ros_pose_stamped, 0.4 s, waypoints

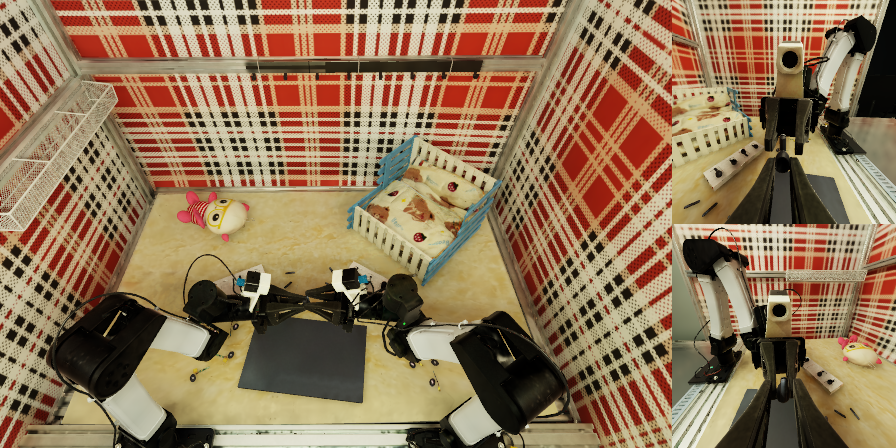R 233 -5 214, 8 100 5, 100 -8 0, 21. L 234 23 197, 2 -100 10, -100 -2 2, 14. Camera -118 -56 885, 64 0 -77, 0 -100 0
right_pose: {position: {x: 0.2328, y: -0.0046, z: 0.2141}, orientation: {x: -0.505, y: -0.468, z: -0.533, w: 0.492}}
right_gripper: {position: 0.0209}
left_pose: {position: {x: 0.2343, y: 0.0234, z: 0.1970}, orientation: {x: 0.484, y: -0.467, z: 0.523, w: 0.523}}
left_gripper: {position: 0.0135}

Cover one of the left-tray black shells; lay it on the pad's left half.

right_pose: {position: {x: 0.2328, y: -0.0496, z: 0.2046}, orientation: {x: -0.529, y: -0.468, z: -0.530, w: 0.469}}
right_gripper: {position: 0.0216}
left_pose: {position: {x: 0.2335, y: 0.0451, z: 0.1894}, orientation: {x: 0.499, y: -0.485, z: 0.507, w: 0.508}}
left_gripper: {position: 0.0088}
